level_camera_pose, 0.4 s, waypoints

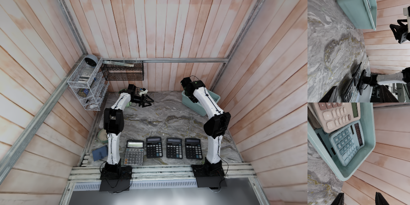R 356 634 575, 68 63 37, 56 -78 28, 39. L -19 701 569, 94 33 -2, 32 -93 -17, 54. Camera 893, 0 78 63, 100 0 0
R589659394568563537556422528039 L495675392594533498532407483054

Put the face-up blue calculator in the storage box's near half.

R589658391569564534557423529039
